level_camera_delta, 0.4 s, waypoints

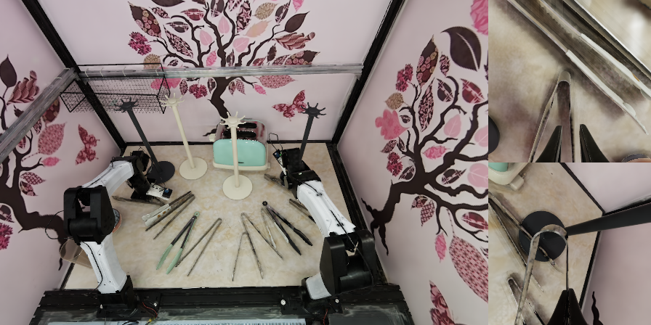R 202 696 518, 31 69 66, 71 -63 32, 3. L -416 832 486, 0 100 0, -16 0 -99, 19. Camera 883, -1 77 64, 100 2 0

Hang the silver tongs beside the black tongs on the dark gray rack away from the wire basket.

R493417521548519511497 L500500500500500500499
